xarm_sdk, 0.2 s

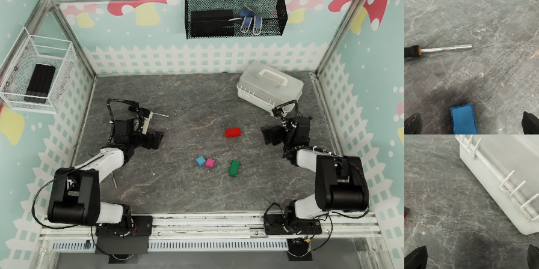R 379 -274 82, 82 25 -52, 37 -92 15, 92. L 355 225 83, 69 -32 -65, -39 -92 4, 92. Camera -165 4 948, 50 1 -86, -1 -100 -2
right.set_servo_cartesian([379.4, -274.2, 82.2, 164.0, -57.6, 35.6])
right.set_gripper_position(850)
left.set_servo_cartesian([354.8, 225.3, 83.0, 176.1, -49.7, -20.0])
left.set_gripper_position(850)

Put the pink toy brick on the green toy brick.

right.set_servo_cartesian([378.2, -241.3, 76.6, 170.4, -53.5, 45.8])
left.set_servo_cartesian([336.9, 194.2, 83.1, 177.3, -42.2, -33.0])
